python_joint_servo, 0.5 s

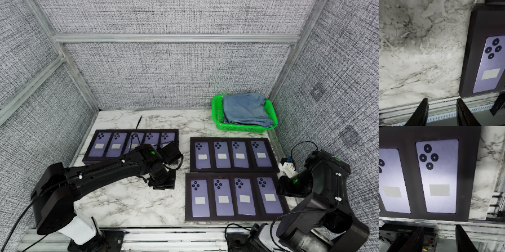R joints -42 82 61 -73 -5 -41, 172 -436 122, 0 12 -99, -2 -99 -12, 39. L joints -49 99 72 -59 11 -49, 189 39 102, -9 -18 -98, 0 -98 18, 37. Camera -47 -58 800, 64 2 -77, 3 -100 0
right.servo_j([-0.729, 1.435, 1.064, -1.280, -0.096, -0.709])
right.gripper.move(0.039)
left.servo_j([-0.852, 1.722, 1.263, -1.029, 0.193, -0.853])
left.gripper.move(0.037)

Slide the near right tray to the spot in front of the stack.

right.servo_j([-0.927, 1.545, 1.087, -1.265, -0.036, -0.956])
right.gripper.move(0.040)
left.servo_j([-0.996, 1.821, 1.369, -0.981, 0.163, -1.054])
left.gripper.move(0.038)
